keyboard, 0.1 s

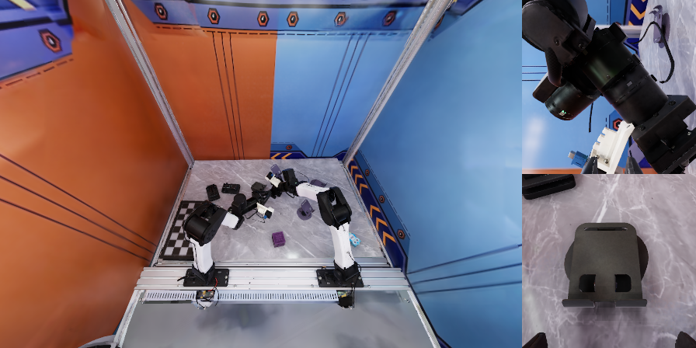R 55 842 589, -69 63 36, 47 2 88, 81. L 43 738 482, 83 1 56, -1 100 -1, 18. Camera 885, 0 76 64, 100 0 0

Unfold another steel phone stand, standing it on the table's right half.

R> a2 L> x1
